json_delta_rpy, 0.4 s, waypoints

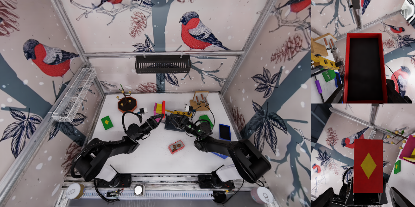R 290 -43 277, 46 86 24, 41 3 -91, 82. L 297 16 268, 57 -80 19, -40 -6 92, 58. Camera -121 34 899, 64 2 -77, 1 -100 -2

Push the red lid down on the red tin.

{"right": {"position": {"x": -0.2, "y": -0.4, "z": 0.0}, "rotation": {"roll": 0.4, "pitch": 0.0, "yaw": -0.3}, "grip": 0.91}, "left": {"position": {"x": -1.0, "y": 1.1, "z": 12.3}, "rotation": {"roll": -1.2, "pitch": -2.0, "yaw": 0.2}, "grip": 0.53}}
